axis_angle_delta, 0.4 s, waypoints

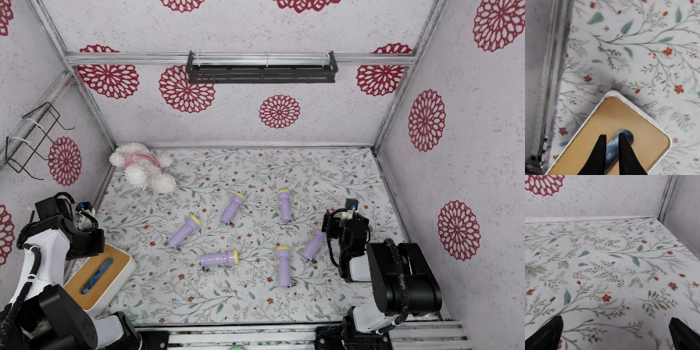R 360 -334 75, 93 -14 -34, -14 -99 1, 94. L 240 430 117, 34 8 -94, 18 -98 -2, 14. Camera -139 -42 887, 64 -2 -77, -3 -100 1

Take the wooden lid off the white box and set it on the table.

left position: -7.1 0.3 0.0; rotation: -0.19 0.95 -0.23 22.4; gripper: 0.0
